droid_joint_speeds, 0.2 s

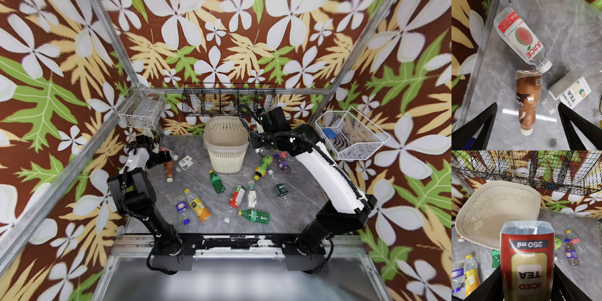R joints 37 100 125 -68 15 16, 371 -70 364, 70 21 -68, 25 -97 -3, 54. L joints 23 110 87 -45 11 2, 425 450 102, 41 -3 -91, 29 -94 16, 96. Camera -48 64 797, 63 0 -78, 0 -100 0

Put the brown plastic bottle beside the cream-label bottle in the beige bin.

[0.00, 0.32, 0.38, 0.30, 0.03, 0.04, 0.86, 0.00, 0.00, 0.00, 0.00, 0.00, 0.00, 0.00]
